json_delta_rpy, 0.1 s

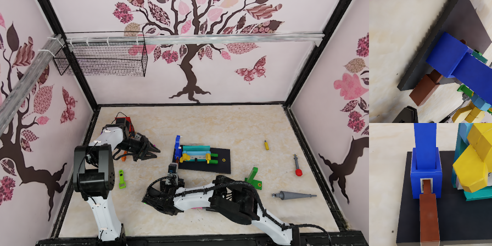R 294 97 29, 93 -16 -34, -16 -99 2, 2. L 365 184 93, 4 -79 -62, 46 -53 71, 23. Camera -126 64 894, 64 -1 -77, -3 -100 0

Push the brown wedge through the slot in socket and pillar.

{}
